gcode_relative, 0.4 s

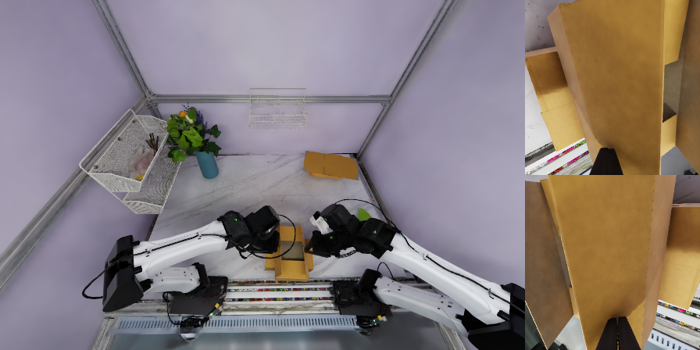R 108 -88 156, -1 55 -83, 1 -83 -55, 0. L 114 29 145, 1 -51 -86, -13 -85 50, 0. Camera -81 70 798, 63 2 -78, 4 -100 1

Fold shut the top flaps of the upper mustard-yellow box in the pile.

T1 G91 G1 X0.7 Y17.8 Z-26.9 A-0.1 B0.2 C-0.1 S0.0
T2 G91 G1 X0.5 Y-18.9 Z-25.5 A0.1 B-0.1 C0.1 S0.0
